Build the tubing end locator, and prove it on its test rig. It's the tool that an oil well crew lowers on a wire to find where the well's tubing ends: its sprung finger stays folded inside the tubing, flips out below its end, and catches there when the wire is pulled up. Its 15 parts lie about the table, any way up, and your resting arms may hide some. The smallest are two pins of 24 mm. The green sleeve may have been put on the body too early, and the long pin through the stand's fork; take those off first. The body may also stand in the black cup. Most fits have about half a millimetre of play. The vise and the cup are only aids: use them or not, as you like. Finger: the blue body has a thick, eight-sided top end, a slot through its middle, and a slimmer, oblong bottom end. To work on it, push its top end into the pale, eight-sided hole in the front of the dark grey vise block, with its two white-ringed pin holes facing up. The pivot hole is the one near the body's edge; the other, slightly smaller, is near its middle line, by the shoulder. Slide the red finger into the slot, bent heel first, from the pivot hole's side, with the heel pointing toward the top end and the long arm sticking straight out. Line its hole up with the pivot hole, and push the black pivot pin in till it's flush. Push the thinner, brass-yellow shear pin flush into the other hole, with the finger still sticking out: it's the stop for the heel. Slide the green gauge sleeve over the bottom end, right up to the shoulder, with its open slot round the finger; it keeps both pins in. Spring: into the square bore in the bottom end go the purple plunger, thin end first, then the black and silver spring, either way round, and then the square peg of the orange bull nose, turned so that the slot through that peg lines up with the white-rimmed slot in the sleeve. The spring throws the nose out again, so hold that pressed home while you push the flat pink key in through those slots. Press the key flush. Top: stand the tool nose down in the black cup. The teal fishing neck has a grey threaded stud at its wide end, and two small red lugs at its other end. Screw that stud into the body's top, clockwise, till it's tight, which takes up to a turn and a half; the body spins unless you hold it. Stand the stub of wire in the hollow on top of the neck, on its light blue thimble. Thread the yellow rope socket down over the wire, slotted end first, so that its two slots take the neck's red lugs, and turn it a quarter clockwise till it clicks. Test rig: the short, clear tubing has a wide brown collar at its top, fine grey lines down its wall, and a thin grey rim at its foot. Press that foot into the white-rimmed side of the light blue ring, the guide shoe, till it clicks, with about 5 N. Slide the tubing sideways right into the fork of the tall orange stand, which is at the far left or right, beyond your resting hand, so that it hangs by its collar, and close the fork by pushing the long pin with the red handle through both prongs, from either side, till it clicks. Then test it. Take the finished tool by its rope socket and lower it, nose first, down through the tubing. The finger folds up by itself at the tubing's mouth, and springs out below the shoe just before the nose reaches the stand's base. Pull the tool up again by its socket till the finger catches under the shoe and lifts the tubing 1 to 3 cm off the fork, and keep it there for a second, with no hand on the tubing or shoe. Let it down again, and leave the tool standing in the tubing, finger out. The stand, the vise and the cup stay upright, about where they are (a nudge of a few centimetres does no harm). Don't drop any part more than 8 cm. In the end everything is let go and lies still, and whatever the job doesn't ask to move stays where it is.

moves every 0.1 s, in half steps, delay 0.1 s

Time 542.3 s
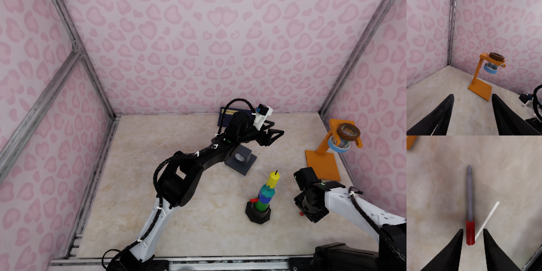C551 R601715327530594513550495414035 L571665391595512529531479407066

R501510509
R503512508
R504512506
R502508505
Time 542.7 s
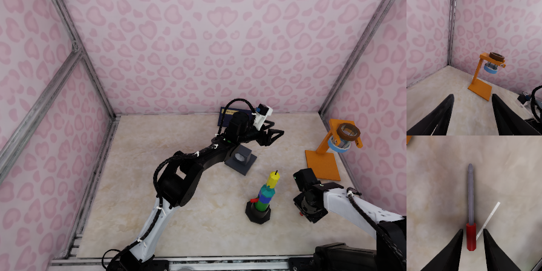C551 R601718328530594513550496414035 L571665391595512529531479407066

R500504506
R500500506
hold
hold
